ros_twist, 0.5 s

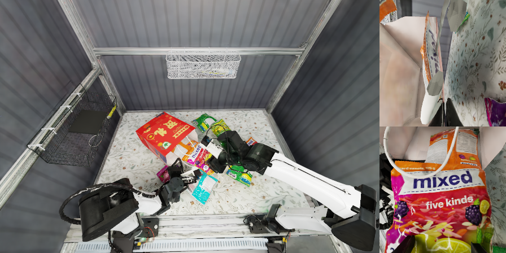R 230 -32 208, 33 52 -79, 80 -59 -6, 51. L 270 114 123, 99 -9 -14, -15 -12 -98, 2. Camera -51 62 797, 63 -1 -78, -3 -100 0

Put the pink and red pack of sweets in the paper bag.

right_twist: {linear: {x: -0.011, y: 0.024, z: 0.008}, angular: {x: 0.00, y: 0.00, z: -0.02}}
right_gripper: {position: 0.046}
left_twist: {linear: {x: 0.000, y: 0.000, z: 0.000}, angular: {x: 0.00, y: 0.00, z: 0.00}}
left_gripper: {position: 0.000}
